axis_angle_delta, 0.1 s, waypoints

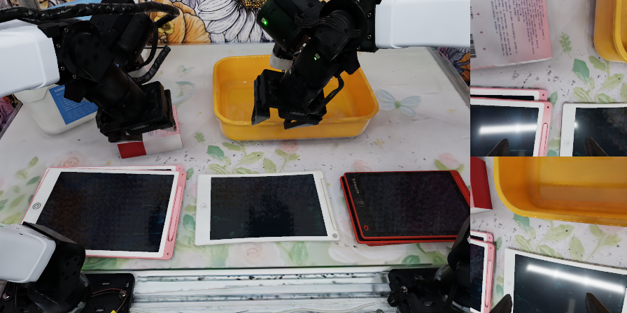R 250 -26 142, 27 31 -91, 10 -95 -30, 60. L 239 179 132, 36 -21 -91, 7 -97 25, 61. Camera -196 42 547, 67 0 -75, -1 -100 -1

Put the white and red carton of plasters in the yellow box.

right position: 5.1 6.9 -1.0; rotation: -0.73 -0.18 0.66 3.2; gripper: 6.0
left position: 4.1 4.9 -0.5; rotation: 0.22 -0.26 -0.94 2.5; gripper: 6.0
